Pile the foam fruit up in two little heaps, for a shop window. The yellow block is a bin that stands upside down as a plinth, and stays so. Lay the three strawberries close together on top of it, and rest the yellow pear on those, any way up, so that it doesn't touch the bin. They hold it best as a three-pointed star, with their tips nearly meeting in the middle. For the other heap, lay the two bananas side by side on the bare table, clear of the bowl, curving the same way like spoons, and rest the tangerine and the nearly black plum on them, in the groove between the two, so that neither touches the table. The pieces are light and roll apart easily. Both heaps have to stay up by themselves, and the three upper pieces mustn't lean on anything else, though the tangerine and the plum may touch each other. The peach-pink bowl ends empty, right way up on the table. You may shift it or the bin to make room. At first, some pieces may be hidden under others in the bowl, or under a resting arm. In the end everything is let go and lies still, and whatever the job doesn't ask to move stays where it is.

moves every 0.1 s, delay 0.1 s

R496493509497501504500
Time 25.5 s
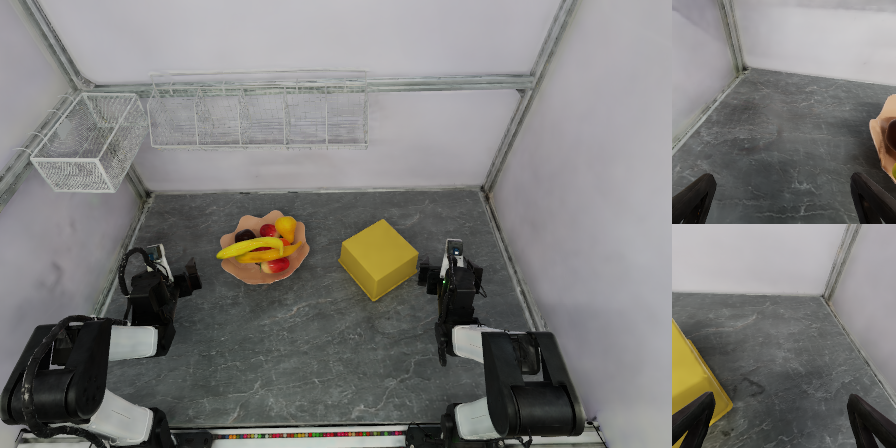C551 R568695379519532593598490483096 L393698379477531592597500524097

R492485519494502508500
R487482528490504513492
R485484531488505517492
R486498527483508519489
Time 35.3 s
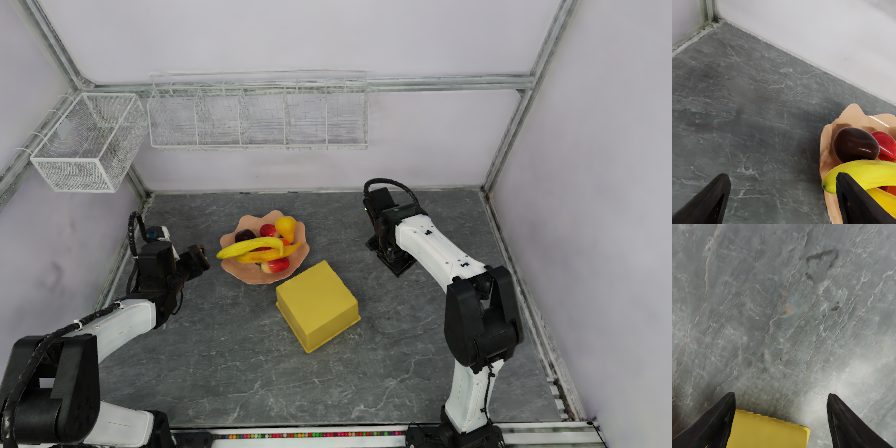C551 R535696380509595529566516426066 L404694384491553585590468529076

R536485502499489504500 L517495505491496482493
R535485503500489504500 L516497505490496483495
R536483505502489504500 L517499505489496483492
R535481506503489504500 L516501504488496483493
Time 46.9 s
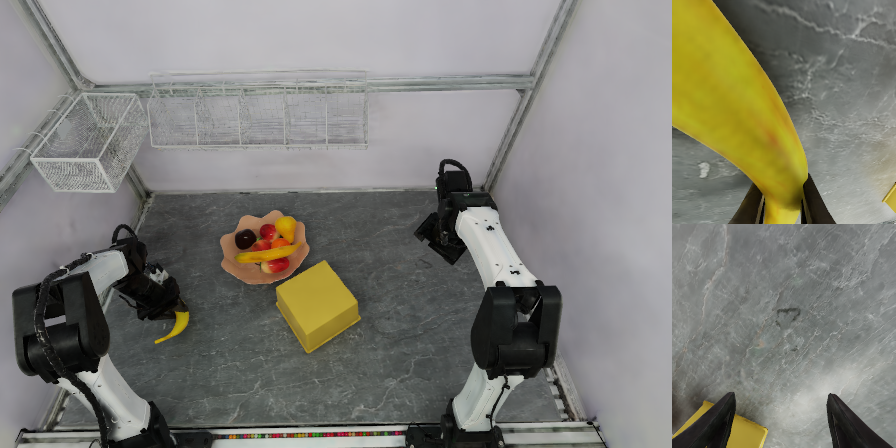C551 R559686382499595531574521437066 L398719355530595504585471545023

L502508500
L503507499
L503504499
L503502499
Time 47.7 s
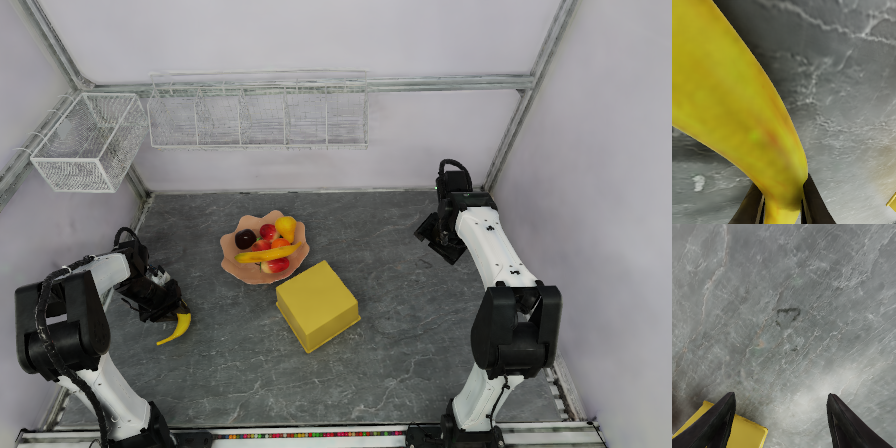C551 R559686382499595531574521437066 L399722355531595504585471545023

L500498502
L500498501
L500498500
L500498500
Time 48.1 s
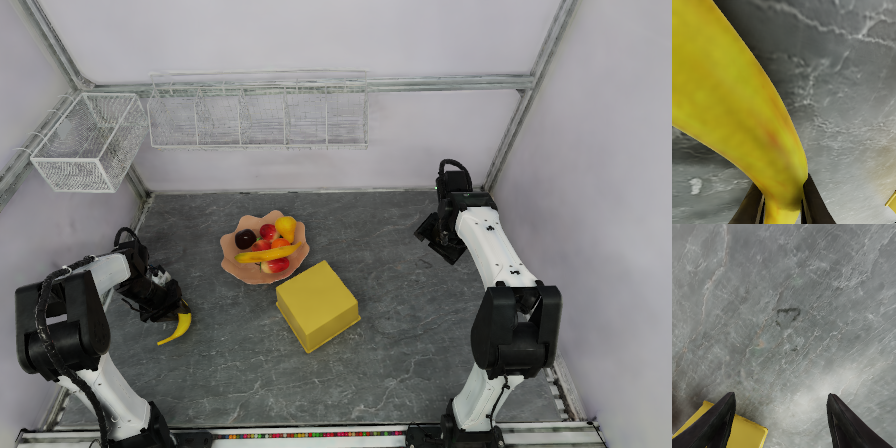C551 R559686382499595531574521437066 L399722355532595504584470544023

L500498500
L500498500
L500498500
L500498500
L499498501
L499498500
hold
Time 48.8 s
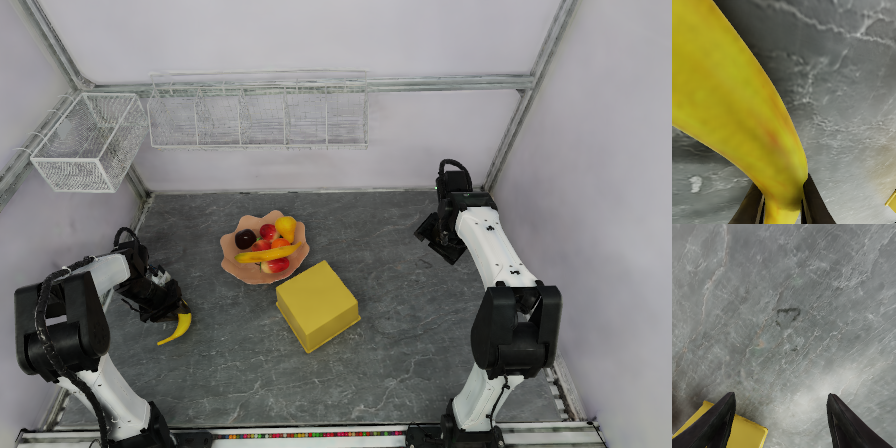C551 R559686382499595531574521437066 L399722355532595505584470544023

hold
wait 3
L500500500500500500522
L500500501500500500522
L500500501500500500514
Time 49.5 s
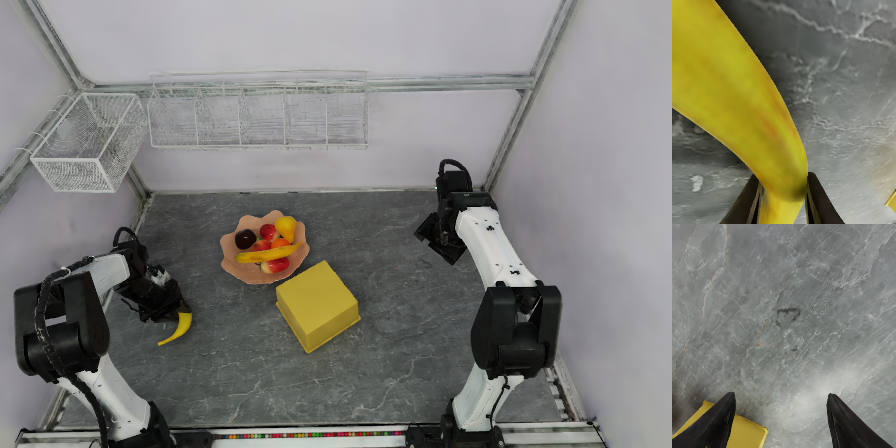C551 R559686382499595531574521437066 L399721355531595505584470544037

hold
hold
hold
L496488500
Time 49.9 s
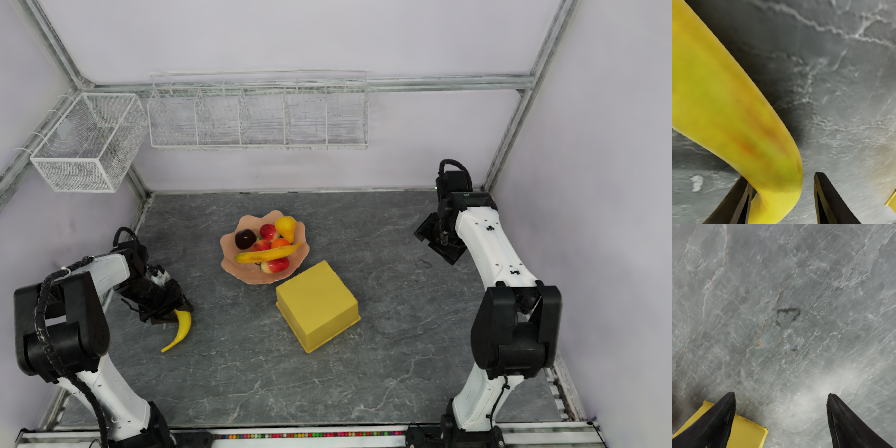C551 R559686382499595531574521437066 L399721355531595505584470544044

L492476499
L496464504501503501500
L503458508502506501500
L514466509503514501500
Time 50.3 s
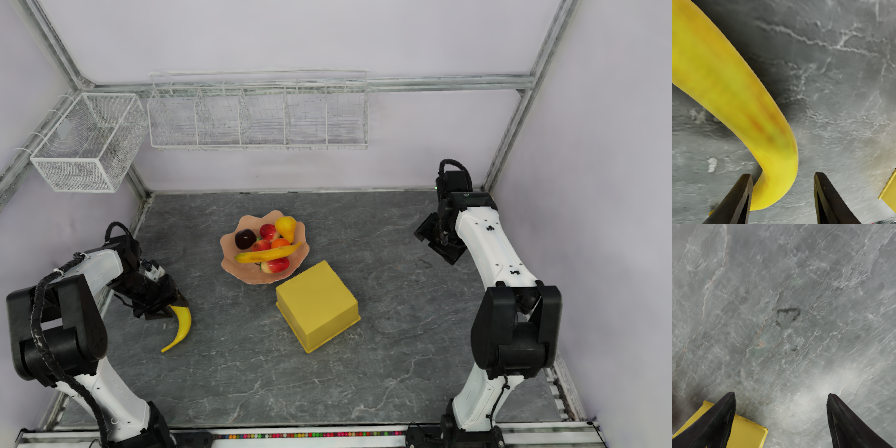C551 R559686382499595531574521437066 L396713358531595508585469543044

L521477507503520501500
L527485506503525501500
L526487508505527502500
L525488512506527502500
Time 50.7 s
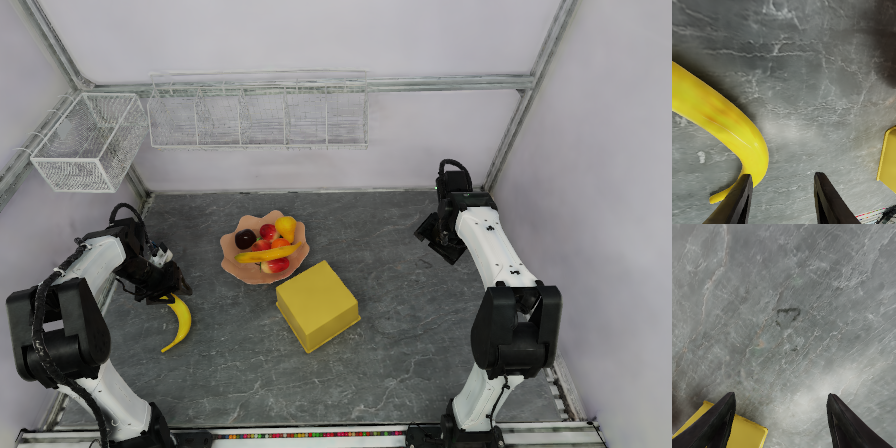C551 R559686382499595531574521437066 L402706361531595507592468525044

L524491513506527502500
L524493514506527502500
L524496514505528502500
L524498514505528502506
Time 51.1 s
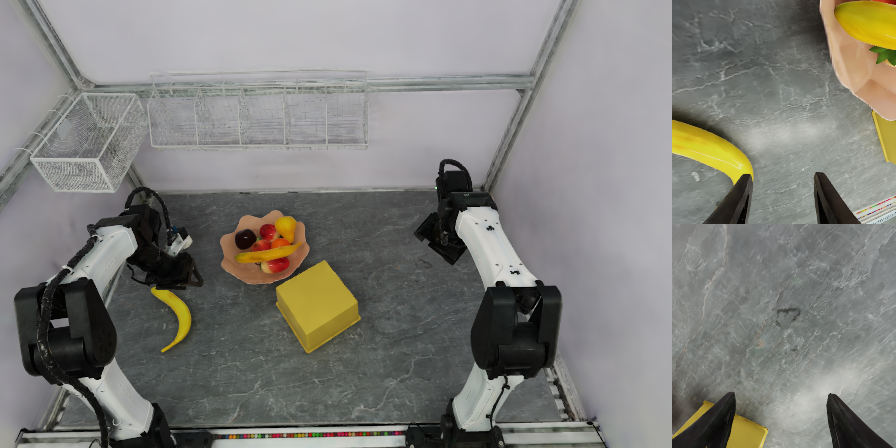C551 R559686382499595531574521437066 L410701365531595509595470497044

L524499514505528502506
L525498514505528502500
L525499514505528502500
L525499514505528502500
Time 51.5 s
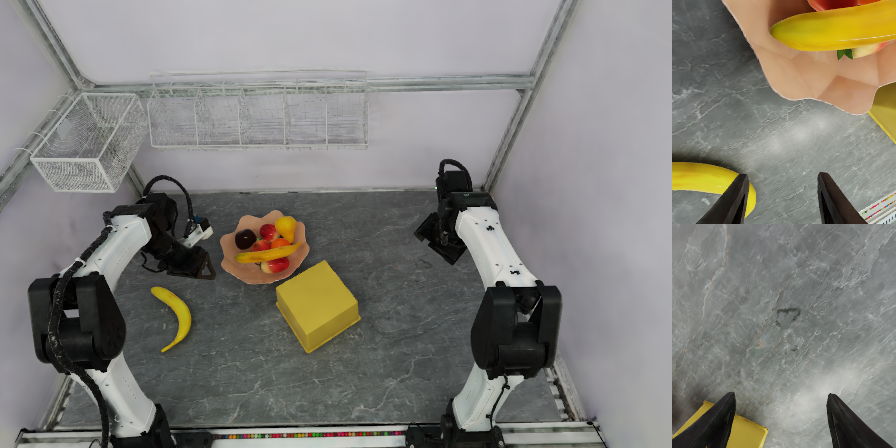C551 R559686382499595531574521437066 L417698371531595508591473468049

L525500513505528502500
L525500514505528502500
L525500514505528502500
L526501514505528502500
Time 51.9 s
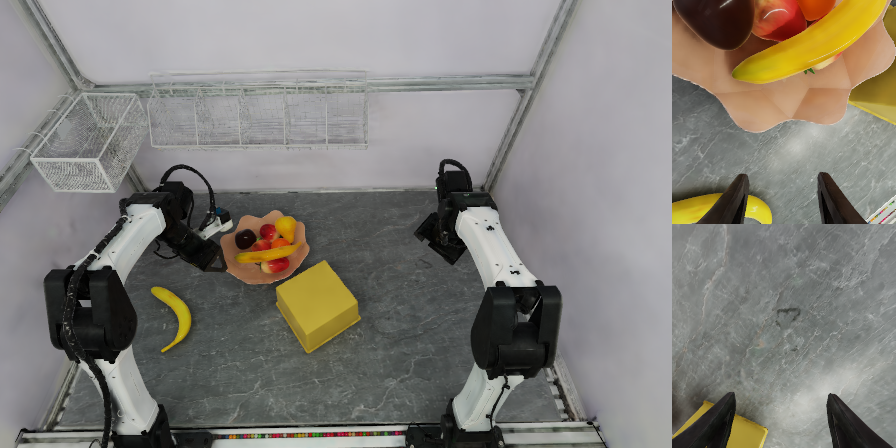C551 R559686382499595531574521437066 L425695376532595508579478443049

L526502513505528502500
L526503513505528502500
L526503513506528502500
L526504513506528502500
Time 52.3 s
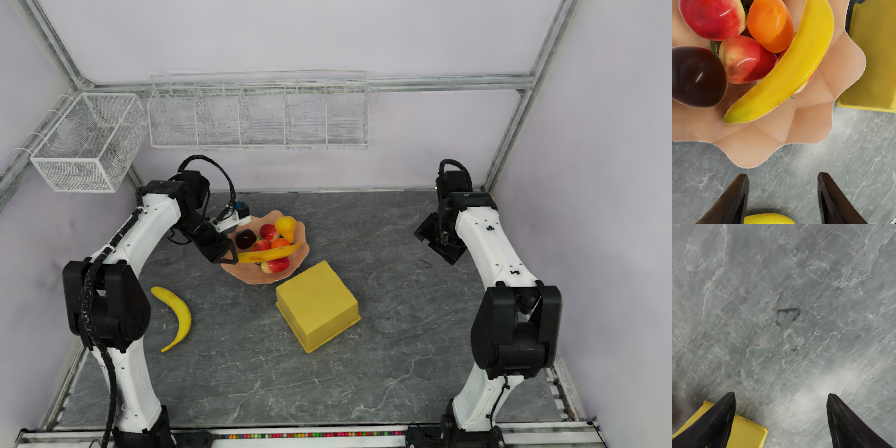C551 R559686382499595531574521437066 L433692381533594507561485422049

L526504512505528502500
L519507508503521502500
L517509506502519502500
L516510504501517502500
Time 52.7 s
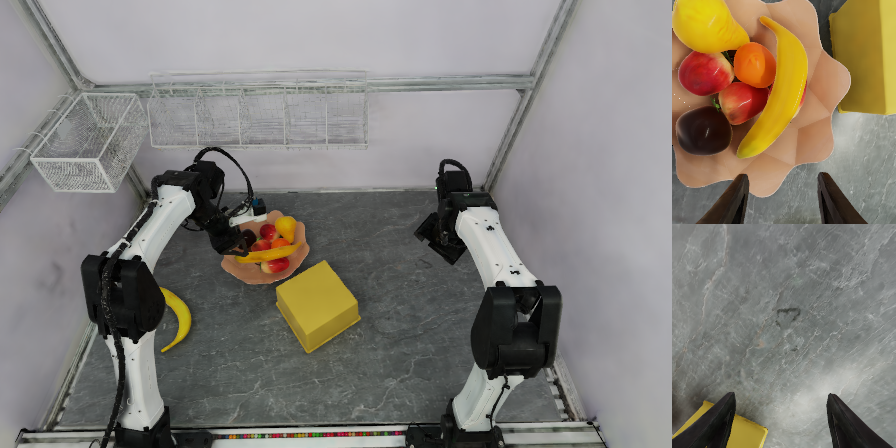C551 R559686382499595531574521437066 L440690386533594508540493409049

L517509508502517502500
L515511506501513502500
L512514503499512502500
L510515502499510502500
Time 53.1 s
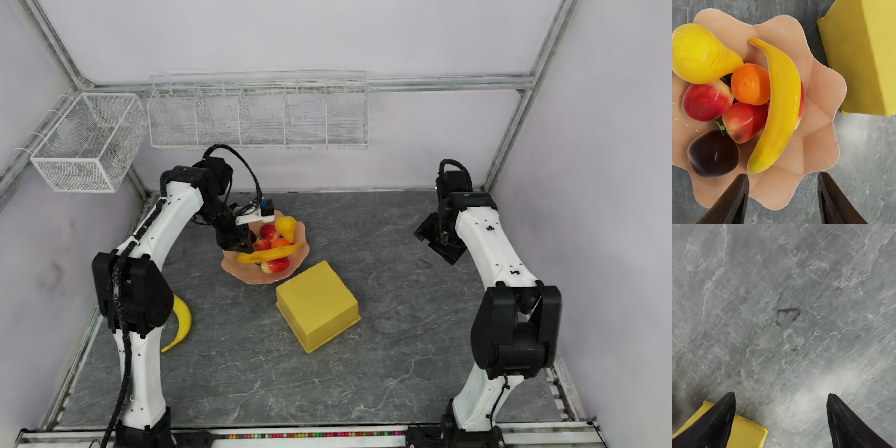C551 R559686382499595531574521437066 L444689388534594507527498404049

L510515504500510501500
L511516503500510501500
L512515504500511501500
L512514505500510501500
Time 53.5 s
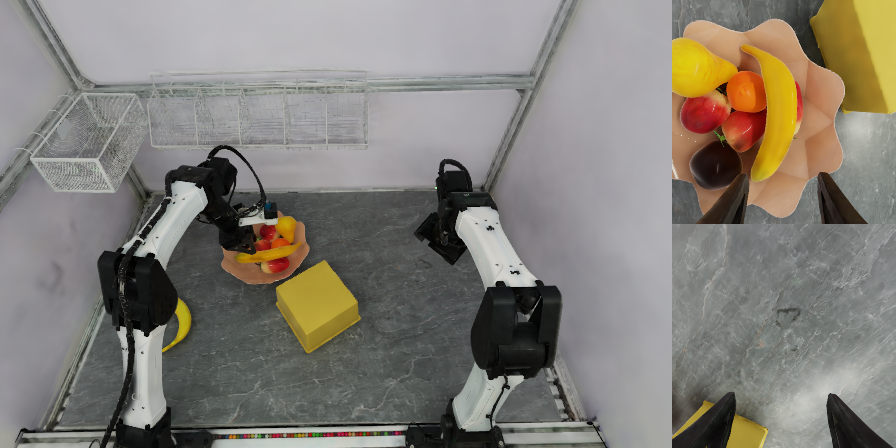C551 R559686382499595531574521437066 L446690389534594506517500401049

L510514504499507501500
L507513501498505501500
L505513500498503501500
L505512500497502501500
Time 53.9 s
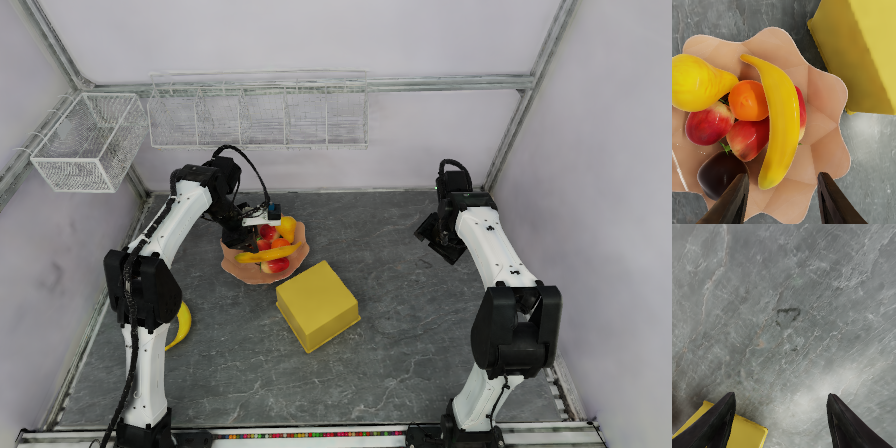C551 R559686382499595531574521437066 L447691390534594506512502401049

L505512500497501501500
L505512500497501501500
L504512499497501501500
L502508499
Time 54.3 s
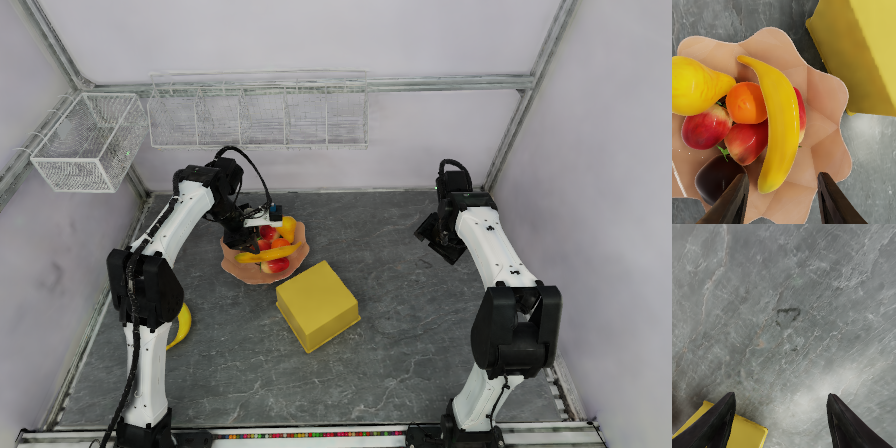C551 R559686382499595531574521437066 L448693390534594504511501401049

L500503500
hold
hold
hold
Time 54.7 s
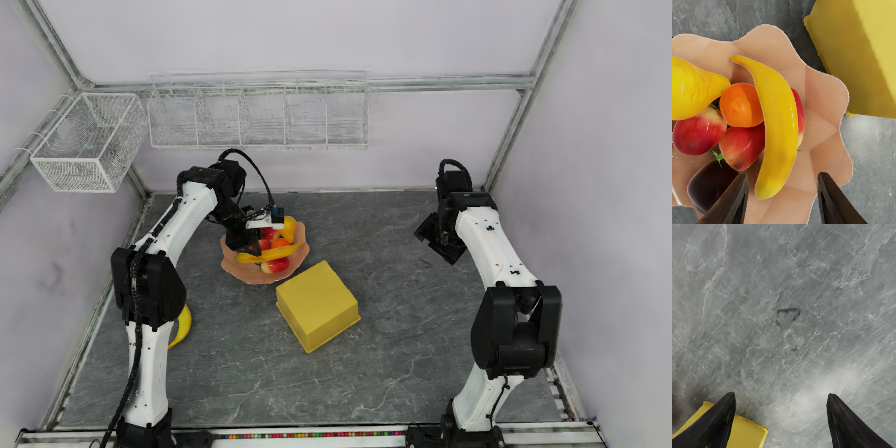C551 R559686382499595531574521437066 L448694389533594503510500401049

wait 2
L503512501501500496500
L506524502501500492500
L510532502501500492500
L516524505504500492500
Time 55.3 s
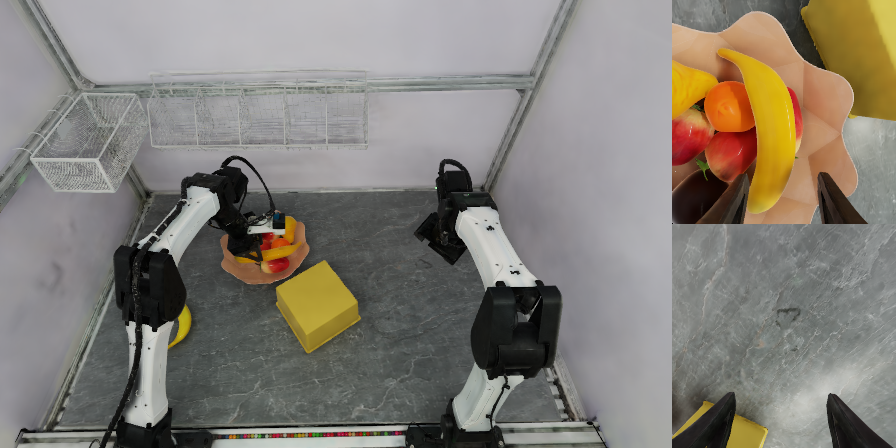C551 R559686382499595531574521437066 L449704387534594498510494401049

L516510511507500493500
L514505509506500494500
L512499507505500495500
L510497503503499496500
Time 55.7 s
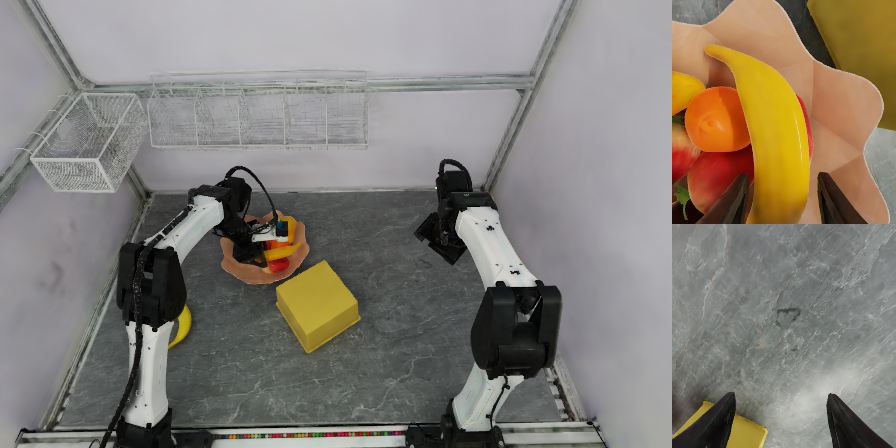C551 R559686382499595531574521437066 L450708390536593502509498400049

L507497501501499496495
L505497499501499496495
L505497498500499497492
L505497498500499497492
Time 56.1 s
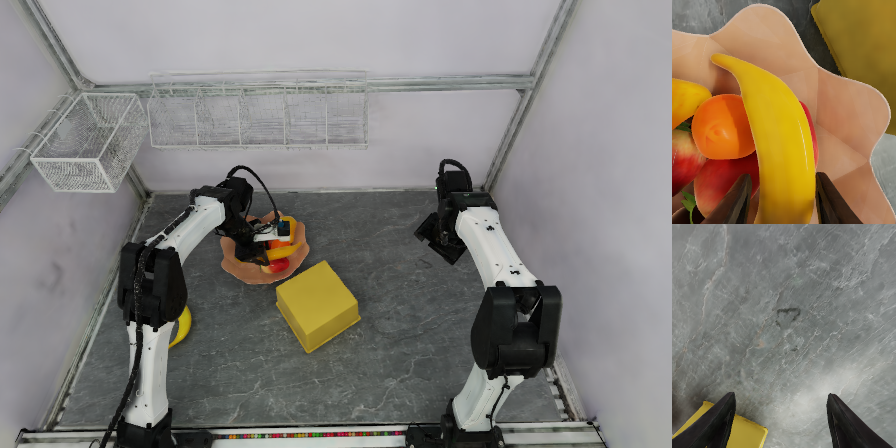C551 R559686382499595531574521437066 L452709390537593503509500400043

L504494500501499497492
L503494500501499498492
L502494500501499498492
L501493500501499499492
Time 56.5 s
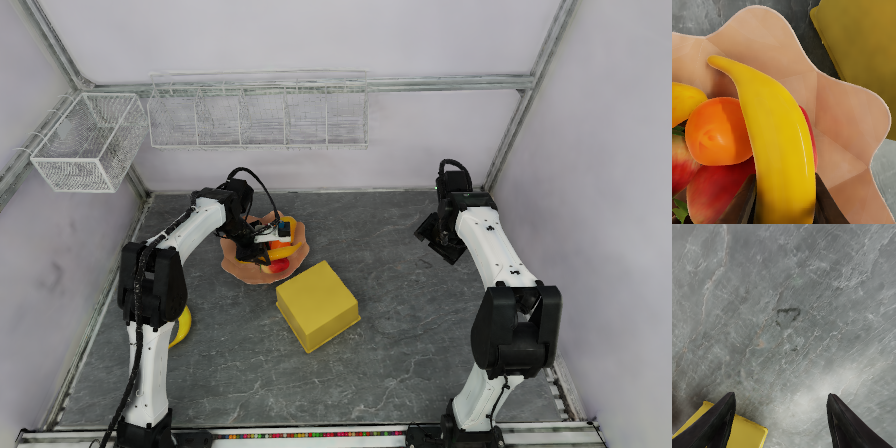C551 R559686382499595531574521437066 L452709390539592503510499400033

L501493500501500499492
L500494500501500500492
L500496500501500500492
L500498500501500500492
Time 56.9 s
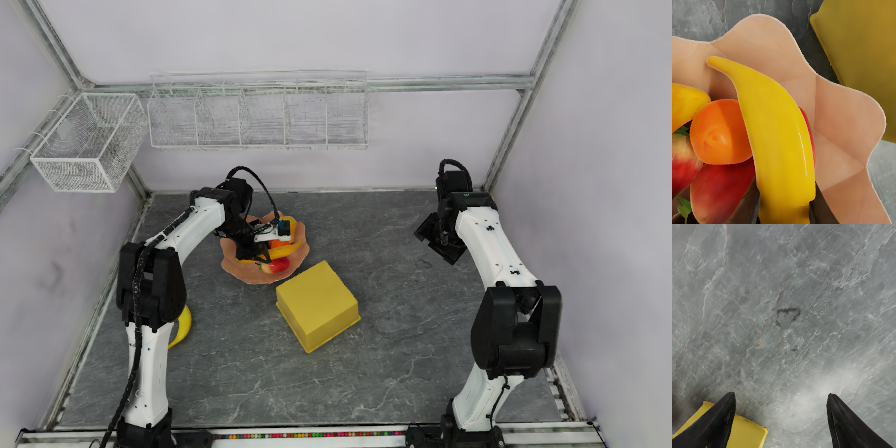C551 R559686382499595531574521437066 L453708390540592504510499401026

L500499500500500500495
L500500500500500501506
L499494500
L499487500
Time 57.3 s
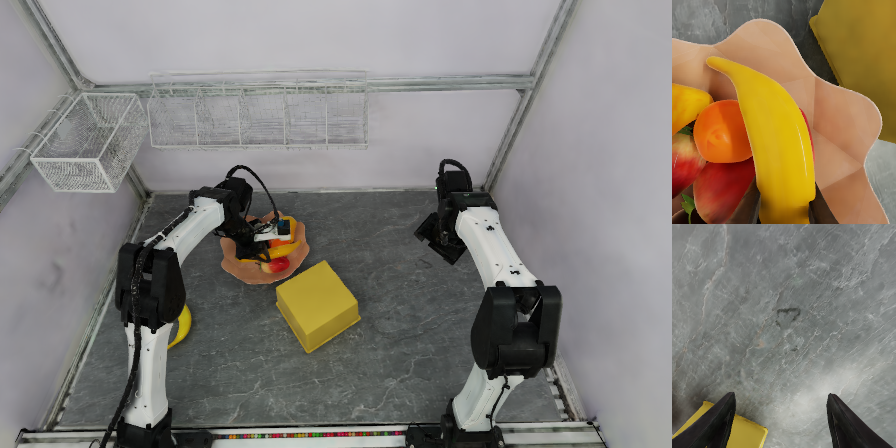C551 R559686382499595531574521437066 L453707390540592504510500401025

L498473500
L497462501
L497470499
L496485496
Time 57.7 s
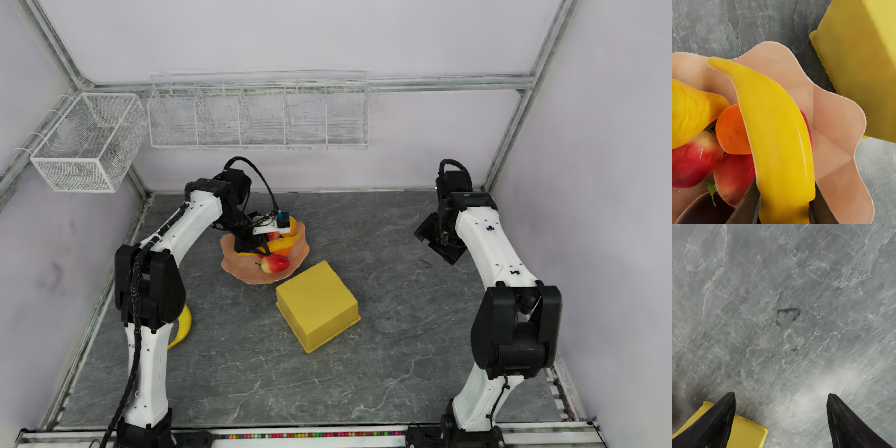C551 R559686382499595531574521437066 L453699391540591506510502401025

L495499493496500501500
L496503495497500501500
L496502498
L497502498
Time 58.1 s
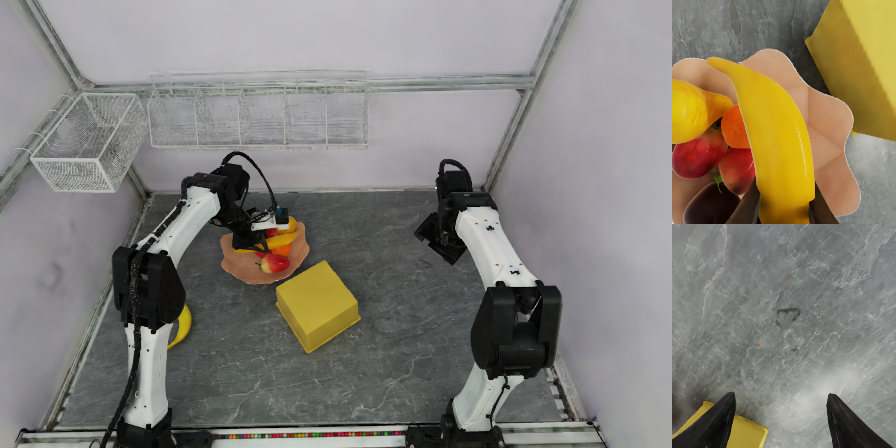C551 R559686382499595531574521437066 L453696390540591505510501401025

L497502499
L498502499
hold
hold
